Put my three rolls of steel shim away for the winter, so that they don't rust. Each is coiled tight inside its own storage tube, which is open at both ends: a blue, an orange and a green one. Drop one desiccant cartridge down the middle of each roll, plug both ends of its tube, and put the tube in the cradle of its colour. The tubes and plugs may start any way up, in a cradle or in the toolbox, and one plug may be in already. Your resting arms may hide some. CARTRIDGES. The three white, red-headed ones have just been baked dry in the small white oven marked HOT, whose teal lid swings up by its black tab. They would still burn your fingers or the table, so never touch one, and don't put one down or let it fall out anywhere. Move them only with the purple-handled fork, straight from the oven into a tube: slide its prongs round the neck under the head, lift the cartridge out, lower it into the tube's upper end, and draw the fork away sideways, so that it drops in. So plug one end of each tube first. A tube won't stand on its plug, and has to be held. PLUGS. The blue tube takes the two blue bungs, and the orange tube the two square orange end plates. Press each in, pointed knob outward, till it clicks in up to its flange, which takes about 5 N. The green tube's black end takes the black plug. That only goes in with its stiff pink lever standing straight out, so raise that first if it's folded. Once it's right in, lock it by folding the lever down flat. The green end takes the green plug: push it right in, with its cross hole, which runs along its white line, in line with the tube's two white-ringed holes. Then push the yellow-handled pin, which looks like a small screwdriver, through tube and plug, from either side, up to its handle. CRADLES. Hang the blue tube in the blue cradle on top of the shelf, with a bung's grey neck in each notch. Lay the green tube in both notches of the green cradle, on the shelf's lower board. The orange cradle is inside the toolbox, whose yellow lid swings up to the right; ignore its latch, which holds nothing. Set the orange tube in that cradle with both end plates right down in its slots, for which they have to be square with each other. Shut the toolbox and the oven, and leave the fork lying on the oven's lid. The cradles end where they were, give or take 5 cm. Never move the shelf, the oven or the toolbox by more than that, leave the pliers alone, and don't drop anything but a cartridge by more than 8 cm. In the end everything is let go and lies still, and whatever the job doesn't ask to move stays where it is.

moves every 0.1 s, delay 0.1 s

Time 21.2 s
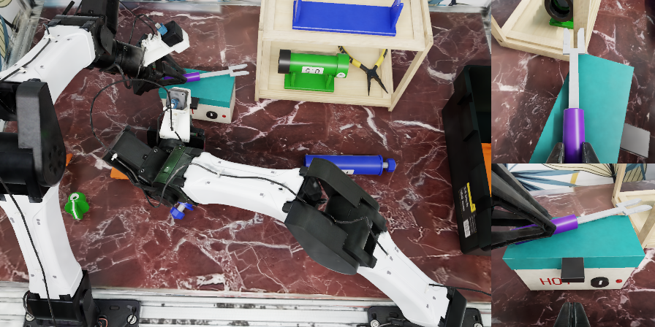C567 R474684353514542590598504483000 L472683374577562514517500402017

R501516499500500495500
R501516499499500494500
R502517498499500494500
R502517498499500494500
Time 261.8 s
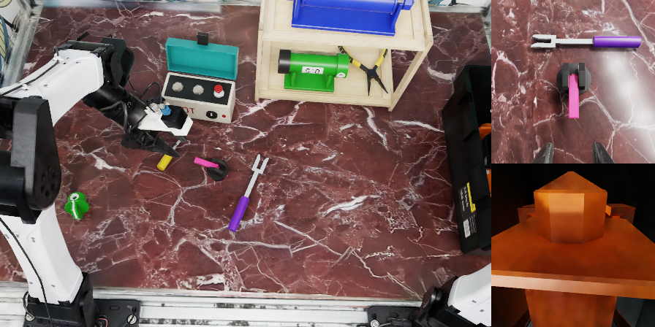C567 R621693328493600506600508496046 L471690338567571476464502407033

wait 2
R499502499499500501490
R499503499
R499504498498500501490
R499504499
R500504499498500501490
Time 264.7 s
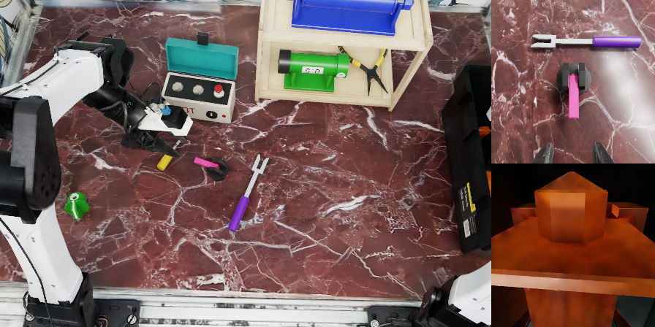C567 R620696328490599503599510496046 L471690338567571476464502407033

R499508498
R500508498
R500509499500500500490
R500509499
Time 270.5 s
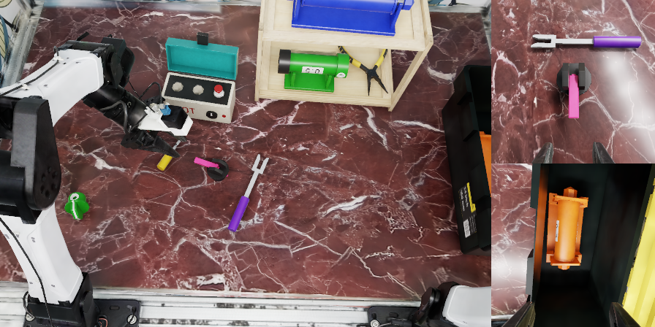C567 R616647319518596522598480506056 L471690338567571476464502407033

R516443517523496488500
R527444524523498486500
R536443532524500485500
R542455535520501486500
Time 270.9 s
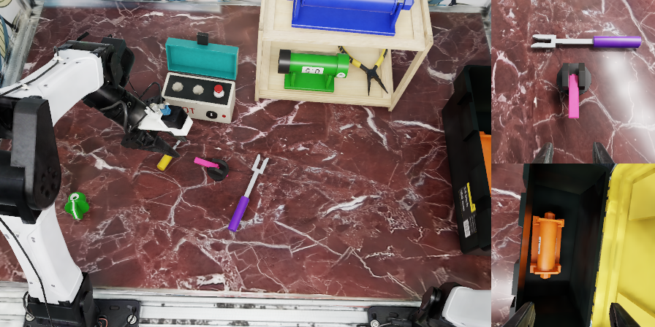C567 R621632322528588538595469503056 L471690338567571476464502407033

R544470537515501488500
R541482534510501490500
R531484527509500491500
R526486522508500492500
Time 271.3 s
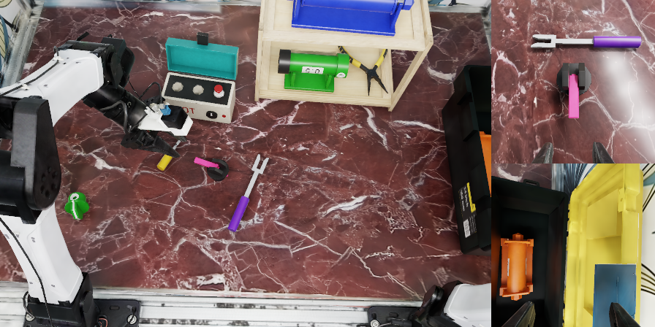C567 R633627329536582544592461497056 L471690338567571476464502407033

R524487518507500493500
R525490518506500493500
R524492517505500494500
R520492516505500494500
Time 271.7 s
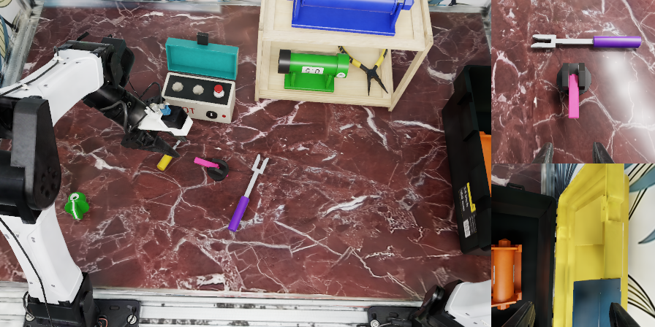C567 R638628331538581544591459496056 L471690338567571476464502407033

R518490514506500494500
R517488513506500494500
R518488513506500494500
R518490513505500494500
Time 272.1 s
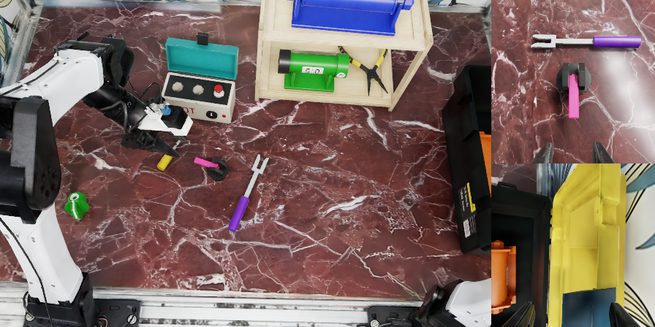C567 R641629333539581543591458496056 L471690338567571476464502407033

R517490513505500494500
R514488511506500494500
R512486510506500494500
R511486509506500494500
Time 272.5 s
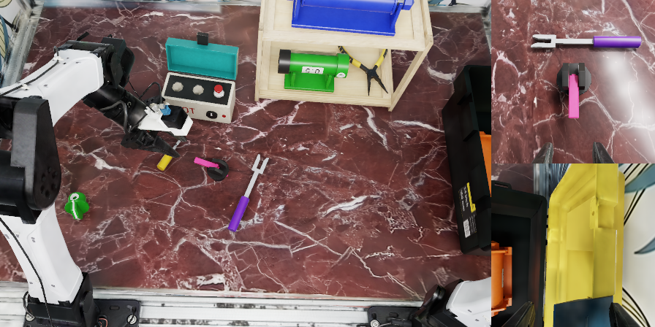C567 R643631334540581543591458496056 L471690338567571476464502407033

R510486509506500495500
R510487509506500495500
R509487508505500495500
R508488508505500496500
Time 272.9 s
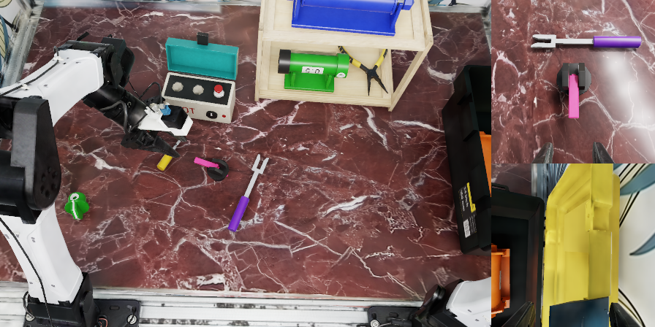C567 R644630334541580544590457496056 L471690338567571476464502407033

R506491506504500497500
R504496503
hold
hold
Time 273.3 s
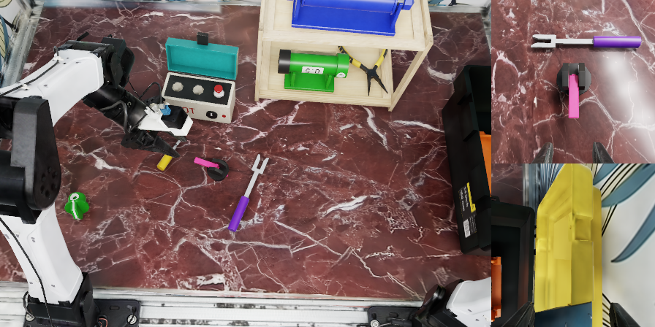C567 R646627336544577547588454494056 L471690338567571476464502407033

R499502500
R499502500
R499502500
R499502499
R499502499
R498502499
R498502499
R499502499
R498502499
R499502499
R499502499
R499501499
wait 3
R503511509499500500500
R507522518499500499500
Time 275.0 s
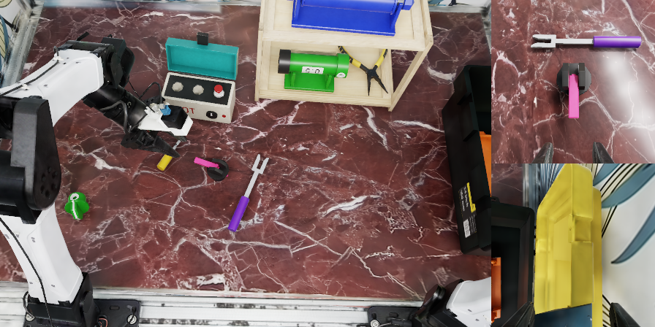C567 R646627336543577547588454494056 L471690338567571476464502407033

R508521518
R512517518
R513510517502501496500
R511510515502501497500
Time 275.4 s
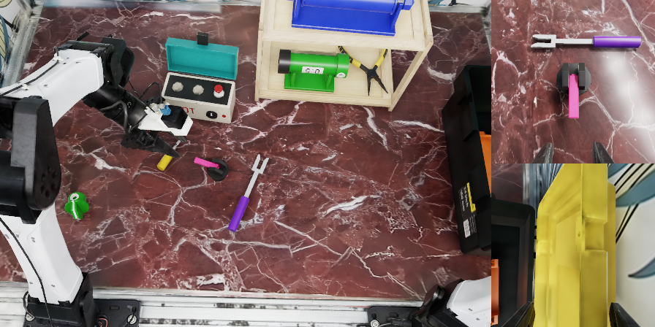C567 R648634339543578546589454495056 L471690338567571476464502407033

R510510513
R506508510
R504507507
R492506506499500499500
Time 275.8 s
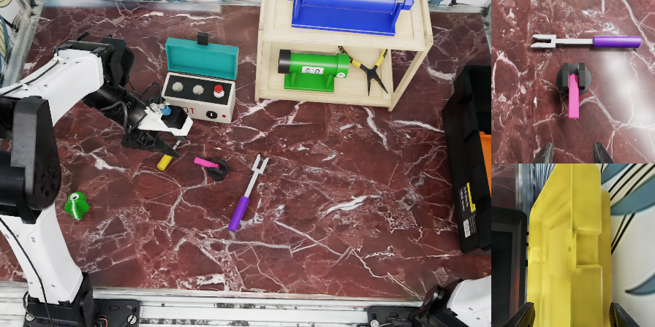C567 R651635341545576547588452493056 L471690338567571476464502407033

R482507506499500498500
R470507506499500495500
R458506505499499495500
R449510505499498495500
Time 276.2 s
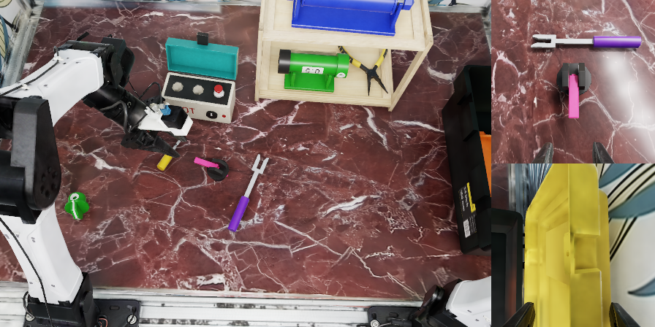C567 R648635342551573546584446492056 L471690338567571476464502407033

R448514504499498495500
R463514503499500497500
R467518503498501496500
R468522503498502494500
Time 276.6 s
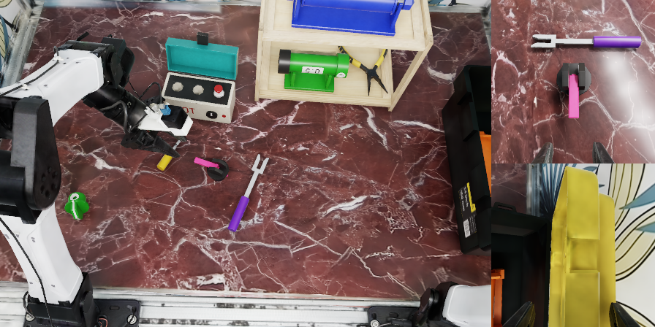C567 R634636343555569547580440495056 L471690338567571476464502407033

R472520502498501496500
R470525501498501496500
R472527502499503494500
R477526500498503495500
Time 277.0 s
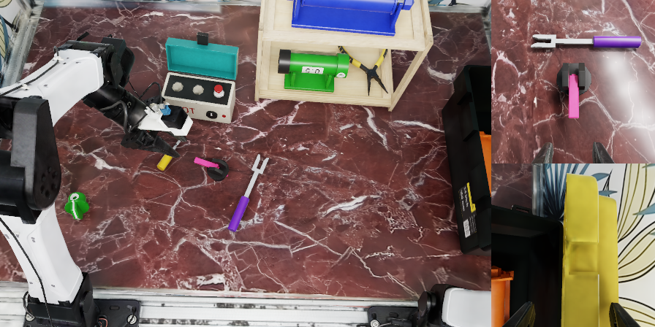C567 R624640344560564548575434495056 L471690338567571476464502407033

R475529500497503494500
R476528500499504492500
R475536499499504490500
R476540499499504490500
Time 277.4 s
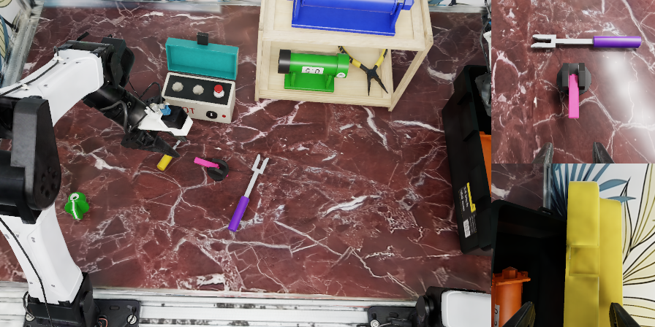C567 R614649346563561548570429499056 L471690338567571476464502407033

R489525498501506491500
R495522500503507490500
R496523500504507488500
R497520500504507489500
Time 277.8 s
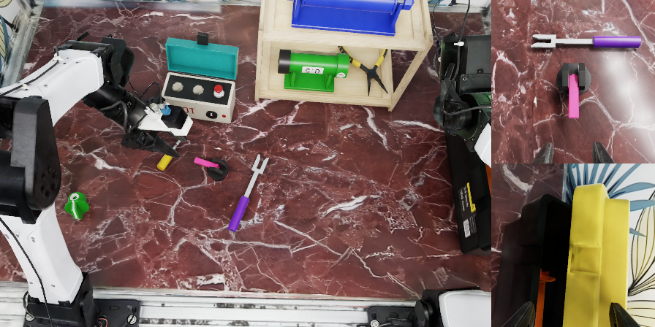C567 R606660346566558548565424502056 L471690338567571476464502407033

R499522499503507490500
R501516500504506490500
R502511500505506490500
R503511500505506491500
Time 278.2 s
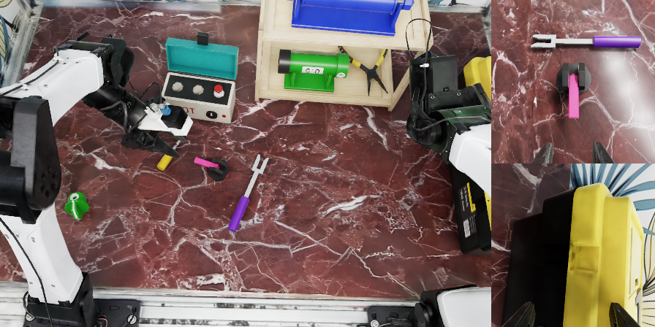C567 R603669346570554546560420503056 L471690338567571476464502407033

R503508501505505492500
R504506500505505492500
R504508499503504493500
R504509498501504494500
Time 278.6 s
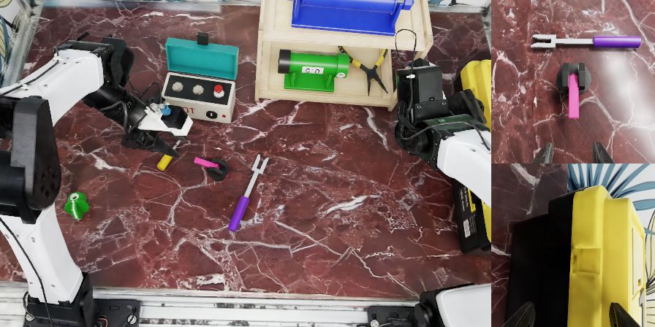C567 R602673347573549547555417499056 L471690338567571476464502407033

R504511497500504494500
R504512496499504494500
R504514495498503495500
R505512494497503495500
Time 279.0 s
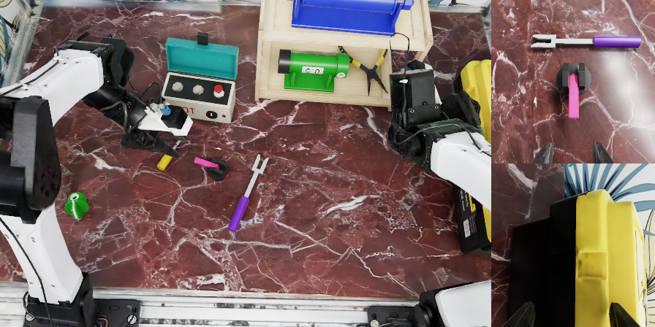C567 R602674348575545548553415497056 L471690338567571476464502407033

R506511493497503496500
R506510493496503496500
R506510492496503497500
R506510492495503497500
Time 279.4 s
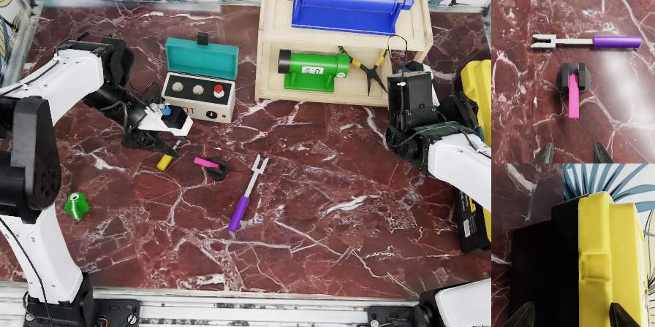C567 R602675348576544549552415495056 L471690338567571476464502407033

R506509492495503497500
R507509492495503496500
R506509492495503497500
R506509492495503497500
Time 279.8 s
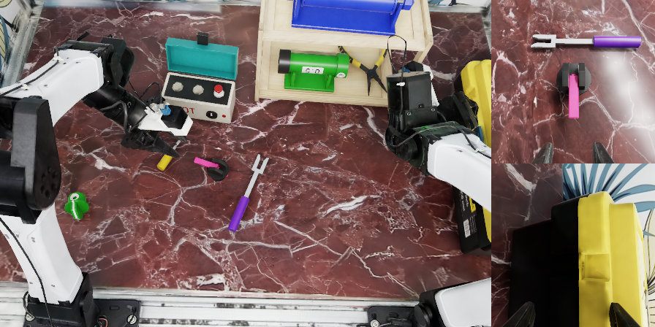C567 R602675348576543549552415495056 L471690338567571476464502407033

R506509492495503497500
R506509492496503498500
R506509492496503498500
R506509493496503498500
R502505490495503498500 L511510496499501502500
R498502487495503498500 L522519492498501504500
R497500488496503498500 L522521492498501504500
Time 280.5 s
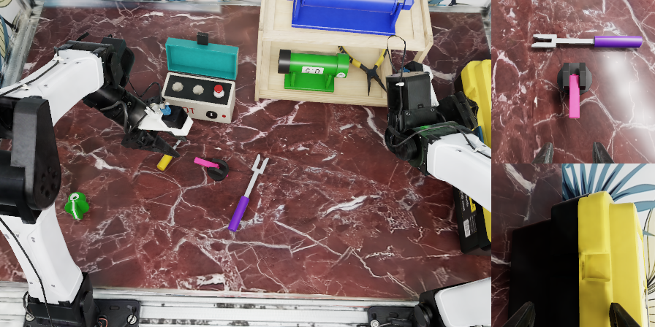C567 R602675348576543548551414496056 L472691338567571476465502407033

R491490486497503499500 L521521493499501504500
R484479487 L516520498501499503500
R478471492502501505500 L511519500
R476467497504500511500 L510517500
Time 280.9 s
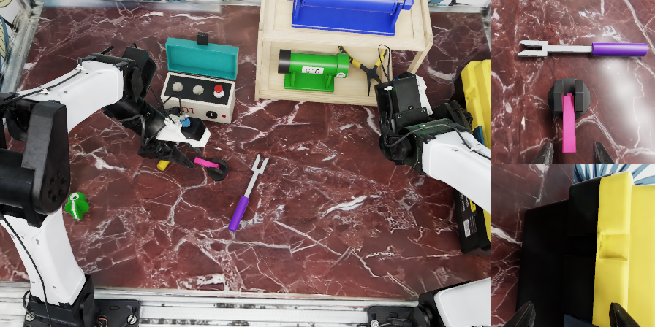C567 R598677343576548544552415503056 L478696334564572474463500407033

R479470500503500517500 L507512502
R480476502501500522500 L504510501
R476481502499499525500 L502508500
R474483501498498526500 L501508499
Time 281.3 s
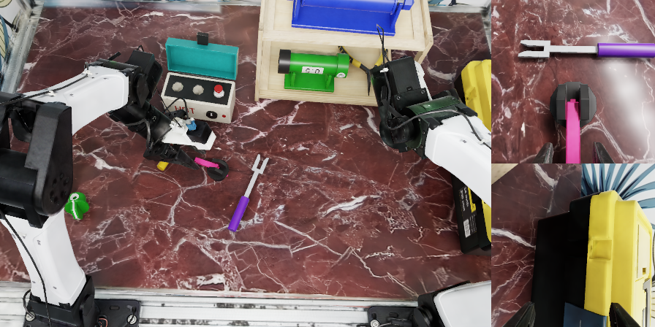C567 R592670345568558545564424502056 L480697335565572476464501407033

R472483500497498527500 L501508498
R472483498497498527500 L501507498
R471482498496498528500 L501504498499500501467
R469483497496498528500 L500501500500500500467
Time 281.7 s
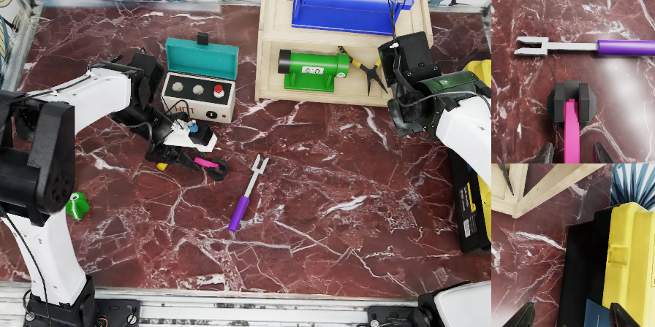C567 R585666346550575544582443506056 L480699334564573475464500407023

R468482496495499528500 L500500500500500500487
R466483495495499527500 L500500500500500500491
R465483495494498527500 L500500500500500500491
R464483495493498527500 L500500500500500500491
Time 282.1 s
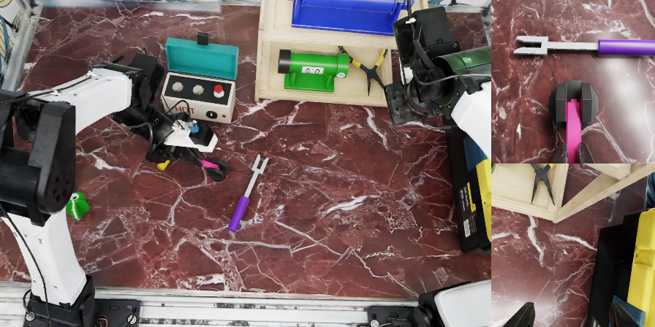C567 R576661346527587542594466508056 L480699334564573475464500407010

R463481496493498527500
R462480496493498527500
R462479495493498528500
R462477495493498528500
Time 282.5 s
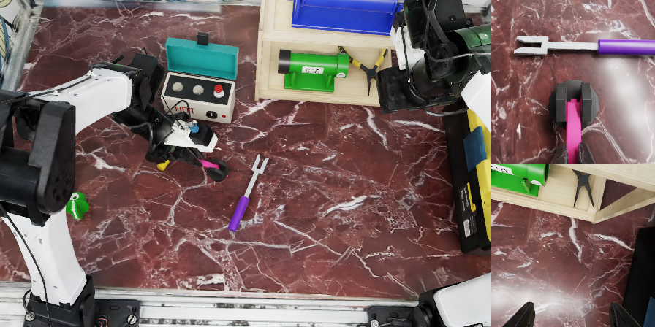C567 R567657346504593537599491511056 L480699334564573475464500407011

R461476496493498528500
R459475497493498528500
R459474497493498528500
R459473498493498528500
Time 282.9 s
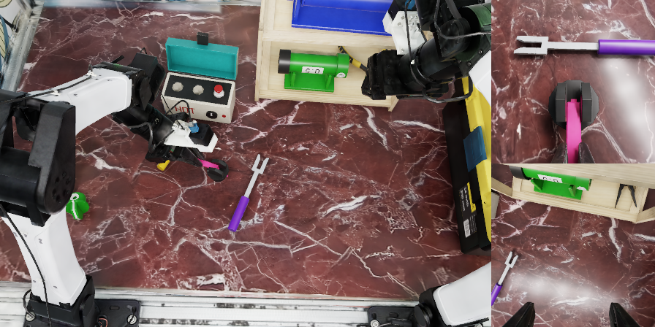C567 R557651346479593531598518512056 L480699334564573475464500407011

R460471499493497528500
R460470500493497528500
R461469500493497528500
R461469499493496528500
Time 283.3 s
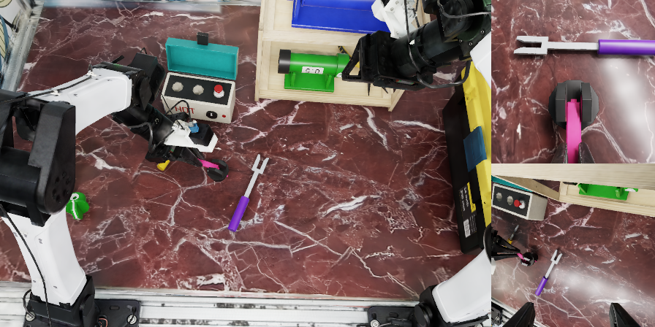C567 R546645347456586525590542511056 L480699334564573475464500407011

R462467500492496528500
R462466501492496529500
R463466502491495529500
R465467500491495528500
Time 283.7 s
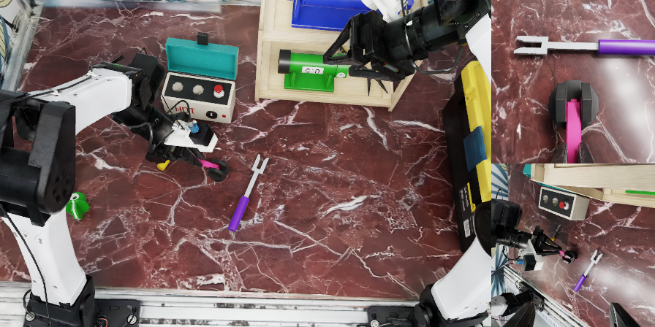C567 R537639349435574518576564509056 L480699334564573475464500407011

R474472499494496521500
R476473498495495520500
R477473498496495518500
R477474500496495518500
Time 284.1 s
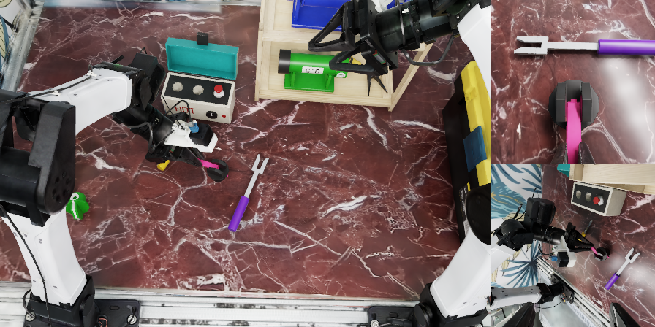C567 R530634350422561511562578505056 L480699334564573475464500407011

R481478499497496515500
R484479499497496514500
R485479500499496513500
R485479501499496512500
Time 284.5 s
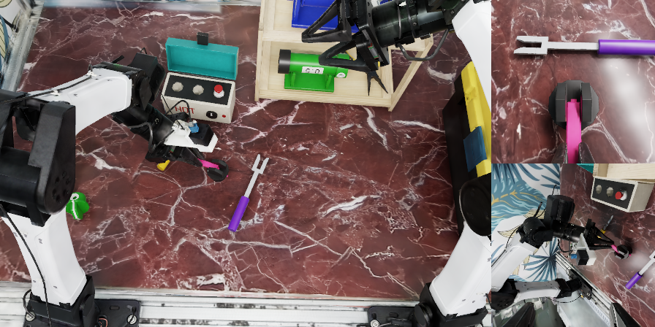C567 R526631351415552506553585501056 L480699334564573475464500407011

R486480500499496512500
R485479500499496512500
R485480499499495512500
R487482499501496510500
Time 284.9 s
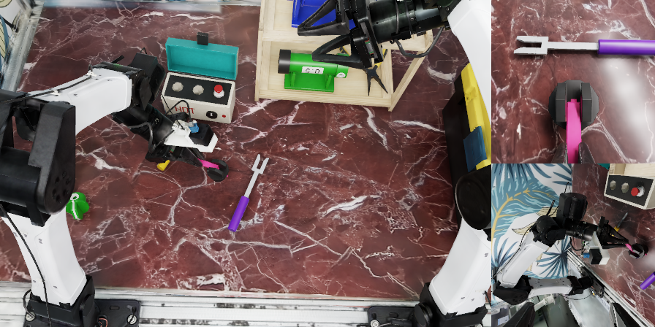C567 R524629352411546503546589498056 L480699334564573475464500407011

R490484499502496507500
R491486497503497505500
R492487497503497505500
R492489496502497504500
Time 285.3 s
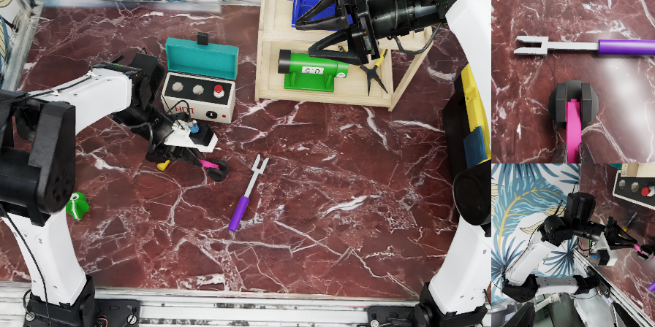C567 R523628352409542503542591498056 L480699334564573475464500407011

R492489496503497504500
R494490497503497503500
R496492498502498503500
R498494500
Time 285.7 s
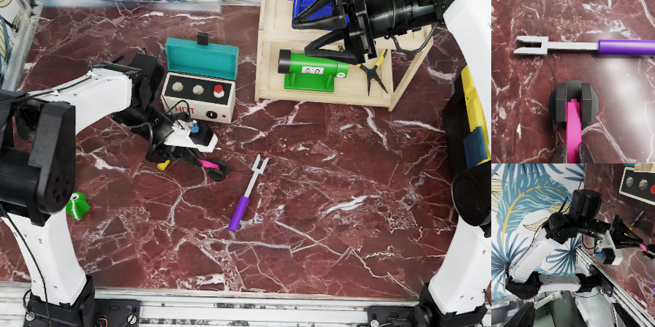C567 R522626352408540501540592500056 L480699334564573475464500407011

hold
hold
hold
hold
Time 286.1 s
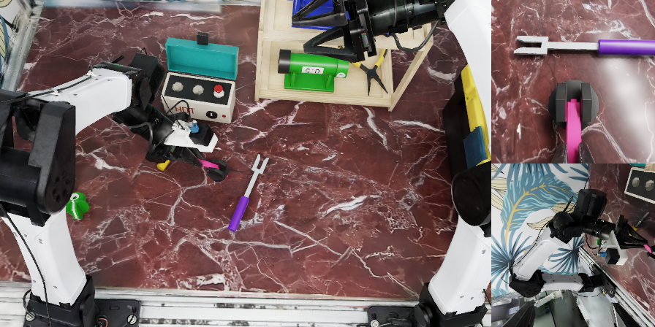C567 R521625352408538501538592500056 L480699334564573475464500407011

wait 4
L500494500
L500488500
L500478500
L500469500
L503455504506500497490
L506443506512500494490
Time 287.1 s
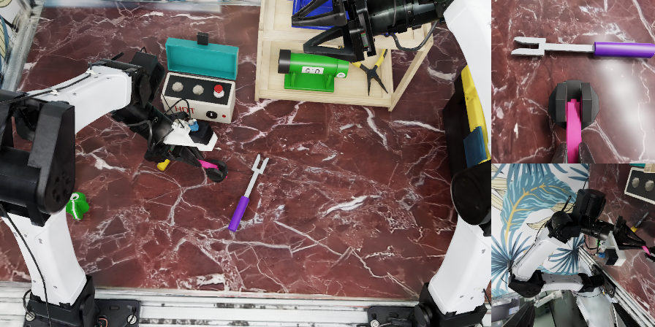C567 R521625352408538501538592500056 L480697334563573474464497407011

L509439508519500490490
L512440511523500487490
L515446513524501485490
L517453513524502484490
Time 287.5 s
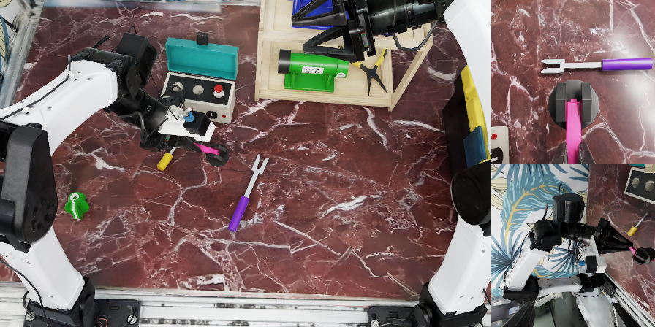C567 R521625352408538501538592501056 L481683336567573486464515408011

L518456515525502483490
L518454516527503482490
L518451517528503482490
L518448519530504481490
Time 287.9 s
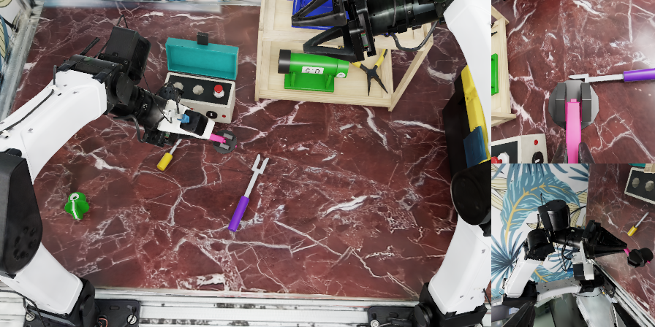C567 R521625352408538501538592501056 L485675339575566498466536413011

L518448518530504481490
L518448518530505481490
L518446517531506482490
L518444516532506482490
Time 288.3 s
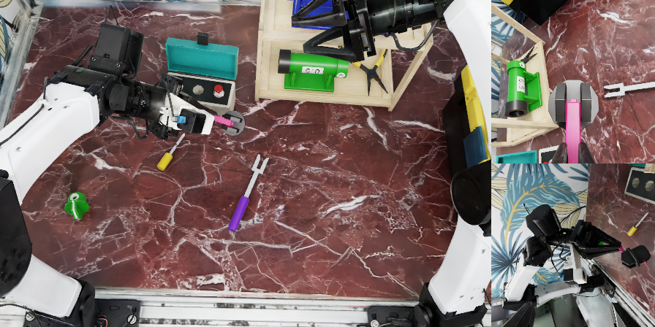C567 R521625352408538501538592501056 L489667343584554510471559425011

L517443515532506482490
L516443513532507482490
L515442512533507483490
L514442510534508483490
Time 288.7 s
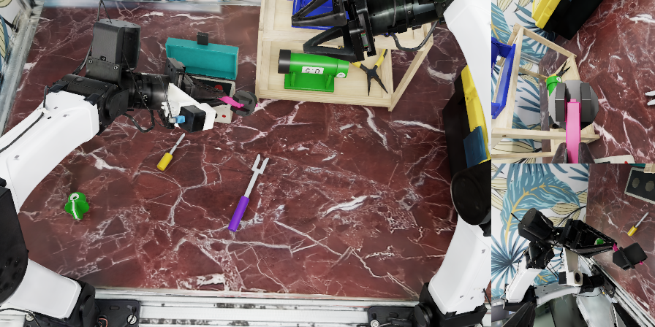C567 R521625352408538501538592501056 L493658348591539517478578441011

L512442508534508483490
L512442506535508483490
L511444505535508484490
L510448504534508485490
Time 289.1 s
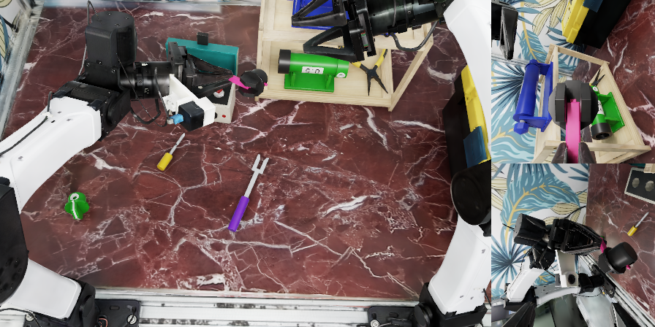C567 R521625352408538501538592501056 L497648351596521520488592464011

L509453504533508486490
L508459503532508486490
L508462501533508487490
L507464499533507487490
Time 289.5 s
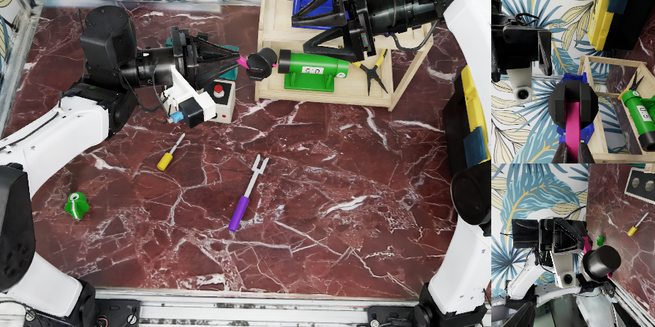C567 R521625352408538501538592501056 L500640353599503516498599488011

L506467498534507487490
L505468498535507487490
L502471497528505490490
L500469496521502492490
